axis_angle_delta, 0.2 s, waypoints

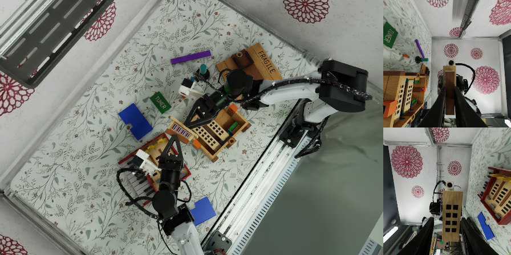R 316 -12 238, 25 97 1, 2 1 -100, 47. L 321 50 231, 49 -87 0, 0 0 100, 16. Camera 219 106 985, 11 -15 -98, -81 -59 0

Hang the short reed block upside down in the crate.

right position: 0.4 0.5 -0.6; rotation: -0.30 0.87 -0.38 1.4; gripper: 4.7
left position: 0.0 0.0 0.0; rotation: 0.86 0.48 0.16 0.1; gripper: 0.0
